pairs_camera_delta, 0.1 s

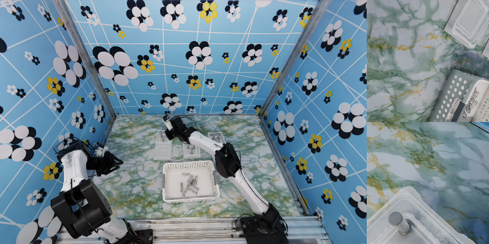R -104 59 1015, -54 -2 84, 73 -51 45, 11. L -317 211 753, 51 28 81, 66 -73 -16, 31. Camera 878, 1 -66 -75

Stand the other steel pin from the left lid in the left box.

R: position x=-2 y=+9 z=+10 rotation rx=-0.4 ry=+0.2 rz=-0.1 grip=-11
